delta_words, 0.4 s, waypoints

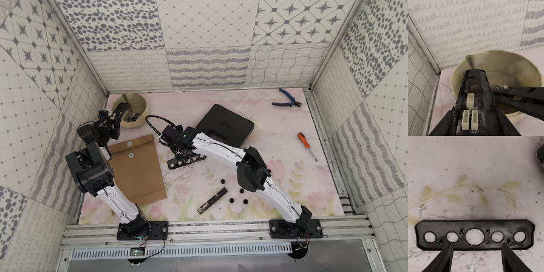R -101 918 451, -8 96 28, 95 -1 31, 55. L -442 860 599, 11 25 96, 98 16 -15, 49. Camera 977, -2 86 51, 100 2 0

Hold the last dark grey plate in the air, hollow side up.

R tipaway 0 open 1 L right 2 down 8 near 2 tipnear 1 tipright 1 open 15
